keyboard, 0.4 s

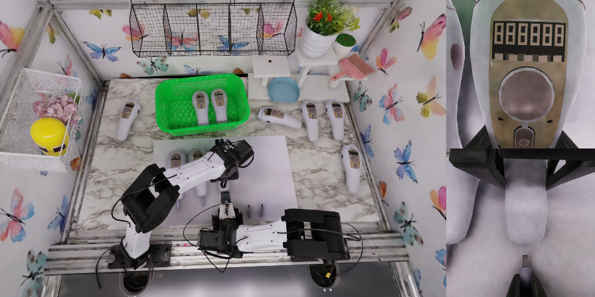R 22 877 197, -8 59 80, 99 -1 11, 9. L 10 858 315, -5 97 24, 99 2 14, 52. Camera 894, 1 90 44, 100 -2 0

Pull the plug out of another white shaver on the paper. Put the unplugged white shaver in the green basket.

R> x9 L> r1 x40
